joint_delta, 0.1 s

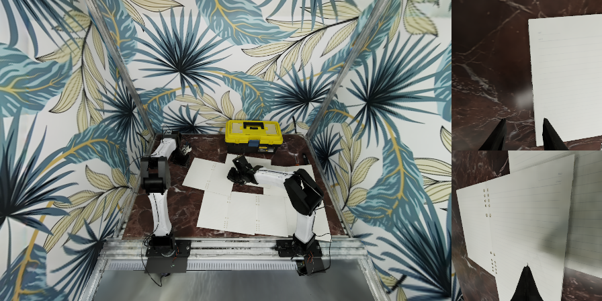R joints 39 110 68 -12 -9 61, 351 18 46, 34 50 -80, -21 -79 -58, 0. L joints 1 125 103 -65 9 19, 433 289 49, 4 -14 -99, -32 -94 12, 41. Camera -137 46 906, 63 -1 -78, 0 -100 1

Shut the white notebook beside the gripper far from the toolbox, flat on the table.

R501501504495499501501 L496515523428509513499
